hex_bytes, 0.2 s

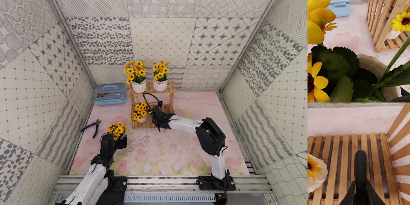R 42 796 518, -4 71 70, 100 3 2, 20. L -225 804 364, 8 56 83, 100 0 -9, 89. Camera 884, 0 78 63, 100 0 0

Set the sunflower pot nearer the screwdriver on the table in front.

9377CC95E7FF7F47F7FFF7AD65B923947760759425
